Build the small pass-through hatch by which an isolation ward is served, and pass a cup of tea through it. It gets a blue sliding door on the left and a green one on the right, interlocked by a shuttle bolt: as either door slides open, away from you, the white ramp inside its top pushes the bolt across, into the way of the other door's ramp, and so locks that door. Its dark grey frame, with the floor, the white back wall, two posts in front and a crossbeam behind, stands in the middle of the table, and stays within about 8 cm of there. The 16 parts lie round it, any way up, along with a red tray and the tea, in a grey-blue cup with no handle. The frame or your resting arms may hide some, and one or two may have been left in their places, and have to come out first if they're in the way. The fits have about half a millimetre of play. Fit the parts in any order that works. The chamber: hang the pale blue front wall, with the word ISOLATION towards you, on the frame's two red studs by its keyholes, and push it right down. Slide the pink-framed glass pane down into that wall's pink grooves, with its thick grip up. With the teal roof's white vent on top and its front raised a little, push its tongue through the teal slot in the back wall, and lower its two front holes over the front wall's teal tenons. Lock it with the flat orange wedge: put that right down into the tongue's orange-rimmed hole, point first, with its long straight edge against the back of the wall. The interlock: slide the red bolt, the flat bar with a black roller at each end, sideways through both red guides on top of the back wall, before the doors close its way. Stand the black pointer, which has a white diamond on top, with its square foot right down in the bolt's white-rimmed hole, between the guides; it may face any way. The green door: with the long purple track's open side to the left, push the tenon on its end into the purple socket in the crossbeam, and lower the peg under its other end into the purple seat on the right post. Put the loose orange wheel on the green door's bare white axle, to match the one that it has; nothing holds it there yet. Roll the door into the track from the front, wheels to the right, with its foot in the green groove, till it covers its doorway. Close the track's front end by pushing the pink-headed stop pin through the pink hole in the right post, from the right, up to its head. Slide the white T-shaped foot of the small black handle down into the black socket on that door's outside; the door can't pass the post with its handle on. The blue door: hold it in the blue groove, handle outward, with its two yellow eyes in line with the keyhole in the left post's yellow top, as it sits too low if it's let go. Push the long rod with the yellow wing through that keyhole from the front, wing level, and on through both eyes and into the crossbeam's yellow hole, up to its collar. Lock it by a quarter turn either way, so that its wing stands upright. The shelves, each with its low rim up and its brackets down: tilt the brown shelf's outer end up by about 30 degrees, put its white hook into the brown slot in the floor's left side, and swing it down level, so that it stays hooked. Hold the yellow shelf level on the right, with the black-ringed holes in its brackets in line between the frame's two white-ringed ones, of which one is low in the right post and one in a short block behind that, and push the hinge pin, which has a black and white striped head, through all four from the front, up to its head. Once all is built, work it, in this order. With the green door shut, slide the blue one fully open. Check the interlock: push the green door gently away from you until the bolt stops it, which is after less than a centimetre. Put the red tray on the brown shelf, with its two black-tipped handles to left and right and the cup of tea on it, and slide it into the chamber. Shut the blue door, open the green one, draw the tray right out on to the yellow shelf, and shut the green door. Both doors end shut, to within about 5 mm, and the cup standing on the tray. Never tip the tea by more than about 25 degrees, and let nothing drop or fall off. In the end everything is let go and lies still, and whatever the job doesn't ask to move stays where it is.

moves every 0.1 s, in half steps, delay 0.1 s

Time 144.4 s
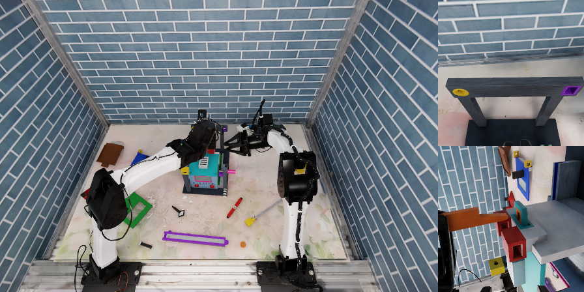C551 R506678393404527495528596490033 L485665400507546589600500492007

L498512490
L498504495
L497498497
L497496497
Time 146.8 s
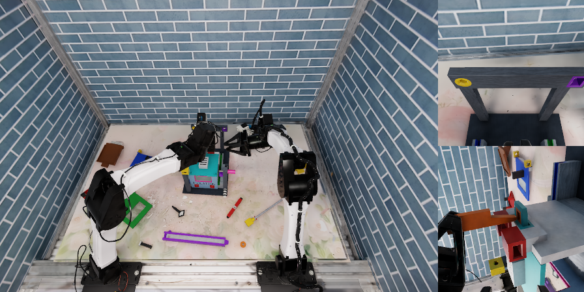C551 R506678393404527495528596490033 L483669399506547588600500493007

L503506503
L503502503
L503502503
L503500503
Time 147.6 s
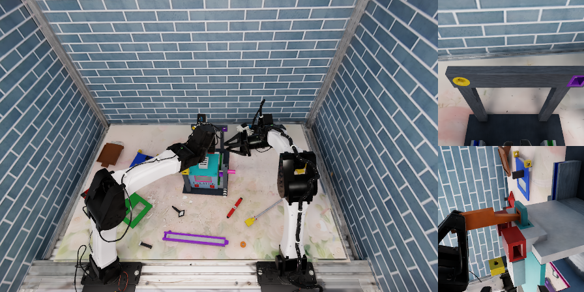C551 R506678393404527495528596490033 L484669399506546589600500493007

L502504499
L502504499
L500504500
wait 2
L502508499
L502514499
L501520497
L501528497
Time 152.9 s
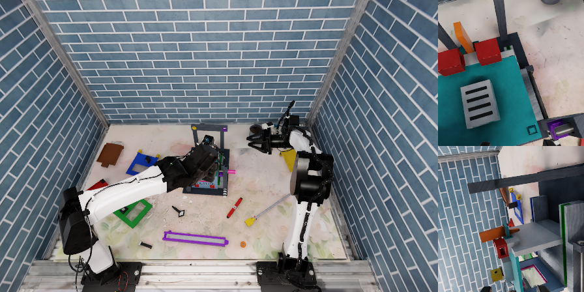C551 R531678401405527515525595483033 L490667361525570567593503463039

R499494503 L520526452475522518500
R499494503 L518532457477520517500
R499494503 L517526459480518514500
R498496501 L521516464481516511500
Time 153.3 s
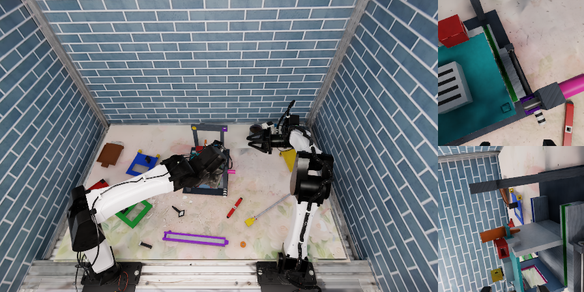C551 R531678401405527516525596484033 L495672355525579556588505454039

L525514467483516510500
L525518469483514510500
L525524467482514513500
L525528467482514513500
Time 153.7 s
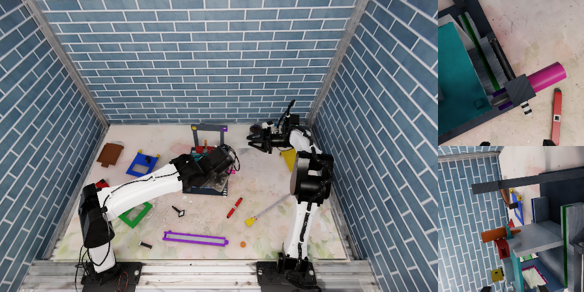C551 R531677401405527516525596485033 L501675352525584549586504449039

L525528469482514513500
L524530470481512511500
L525530473481512511500
L525532473481510511500
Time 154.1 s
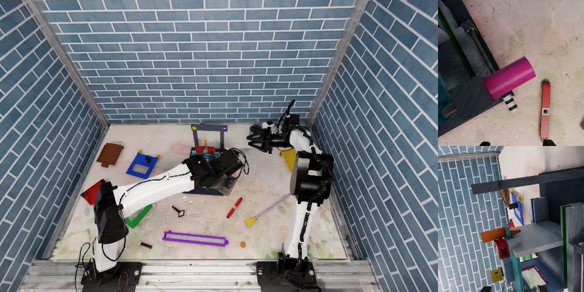C551 R531678401405527516525596484033 L506680350524587542583503445039

L526536475481510511500
L525540473481508511500
L524548476481508511500
L525552478481506511500
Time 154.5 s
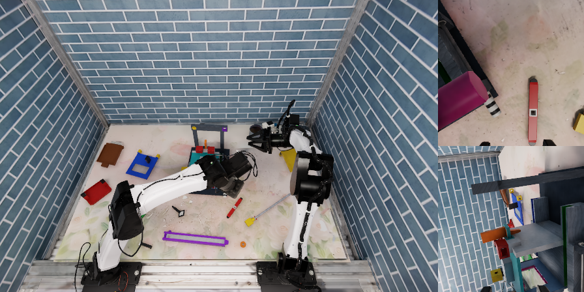C551 R531678401405527516525596484033 L513688349522592534581502442039

L513536481484504509500
L510532482486504508500
L505528482488502508500
L509526485489502505500
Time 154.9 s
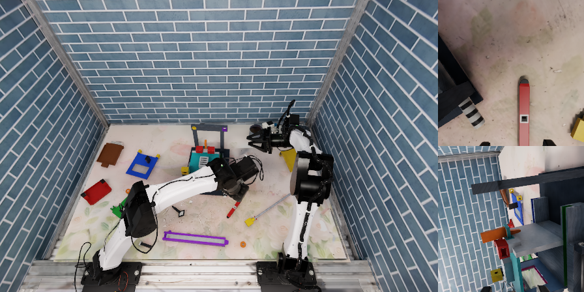C551 R531678401405527516525596484033 L516694348520593530580502440039

L507528486489502505500
L502522486489502505500
L501516488491502504500
L500510489493502503500
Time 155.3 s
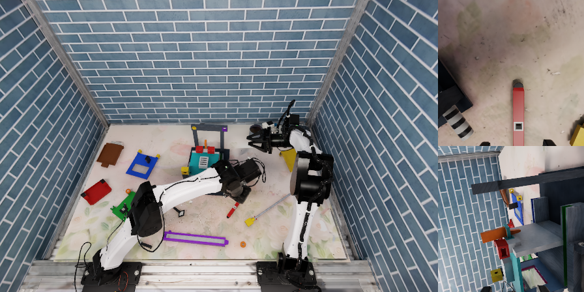C551 R531678401405527516525596484033 L517699348519595527580501440039

L500512489493500503500
L500514489494500505500
L500516491494502505500
L500514489494502505500
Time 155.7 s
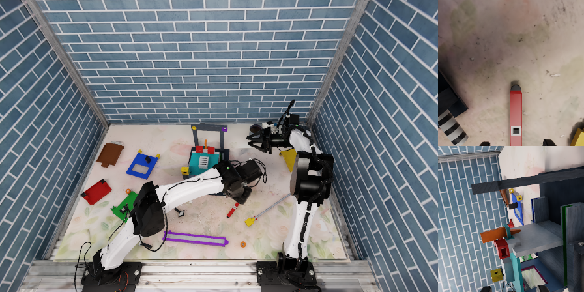C551 R531678401405527516525596484033 L518701348518595526580501440039

L495508489495502502500
L495500489
L495498489
L492498488
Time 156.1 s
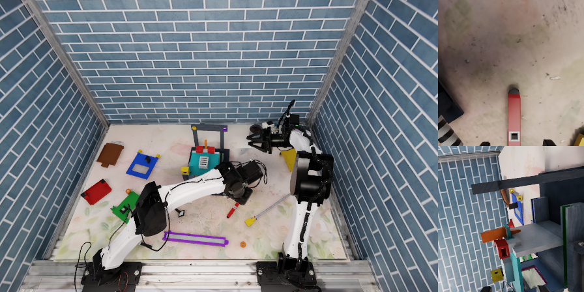C551 R531678401405527516525596484033 L519703348518595525580501440039

L491498489495502504500
L491498489495502504500
L491498491
L495496494
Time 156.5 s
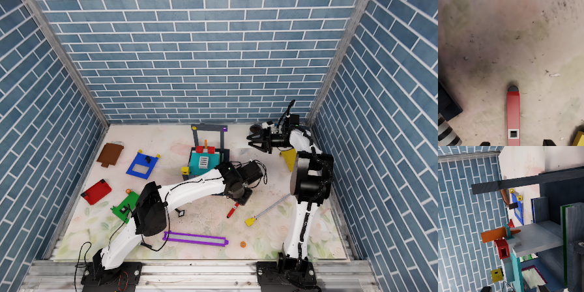C551 R531678401405527516525596484033 L518703347517596523580500440039

L497496497
L500494500
L501494502
L503494503
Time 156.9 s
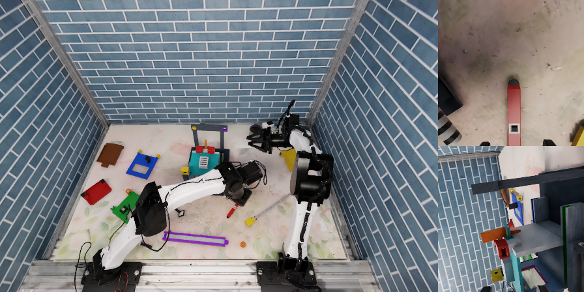C551 R531678401405527516525596485033 L517703346516596522580501439039

L503494503
L503494503
L503496503
L503496503
L503496503
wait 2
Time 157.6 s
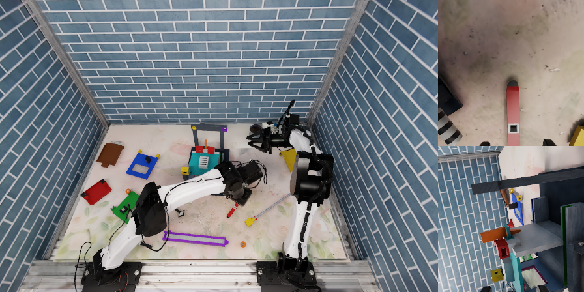C551 R531677401405527516525596485033 L518702347517596523580500439039

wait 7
L498516505
L499530512502498499500
L503550516
L505562515
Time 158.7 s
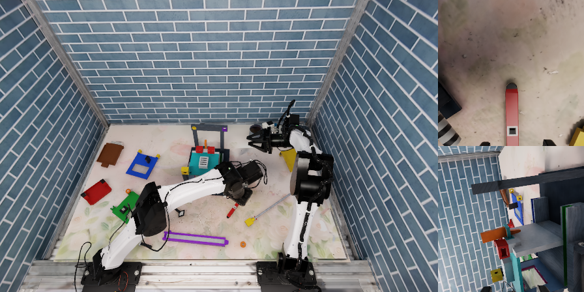C551 R531677401405527516525596485033 L518704347517596523579500439039

L507560516
L506552513
L501550513
L499546513
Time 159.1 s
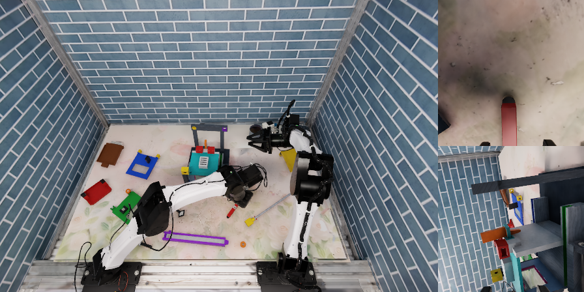C551 R531677401405527516525596485033 L520709348519595524579500439039

L499546512
L496548511
L494544511
L492542512
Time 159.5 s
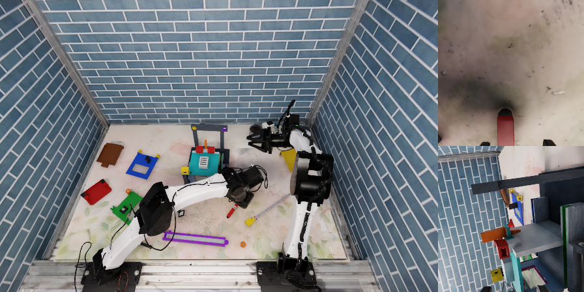C551 R531678401405527516525596484033 L521713348519595524579500439039

L492540512
L492540512
L490538511
L487534510
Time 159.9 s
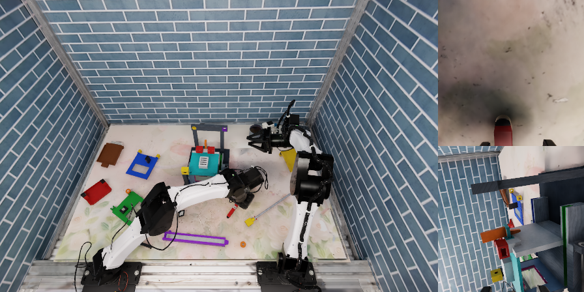C551 R531678401405527516525596484033 L522715349520595524579499438039

L487530510
L487528510
L487528510
L487526510
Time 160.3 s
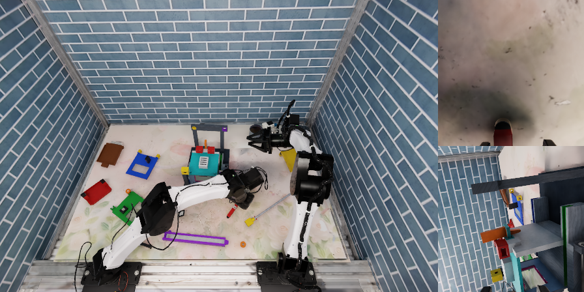C551 R531678401405527516525596484033 L522715349519595524579499439039

L488524508
L493516503
L498506501
hold
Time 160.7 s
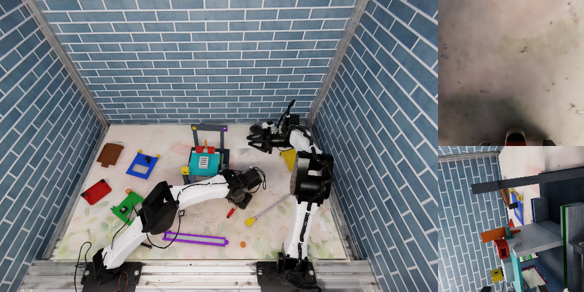C551 R531678401405527516525596484033 L520719350517596523580500440039

hold
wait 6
L502498499502498499461
L502498499502498499461
L499498498502498499483
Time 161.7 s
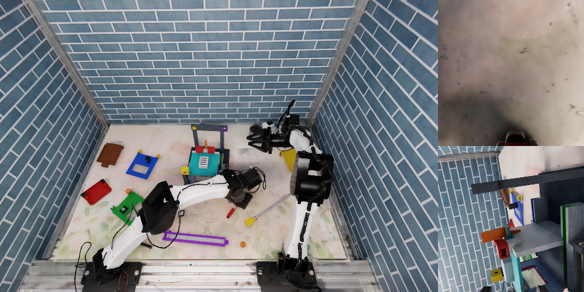C551 R531678401405527516525596484033 L521719350518596524580500440013

L497498499500500500487
L497498499500500500487
L497498499500500500487
hold
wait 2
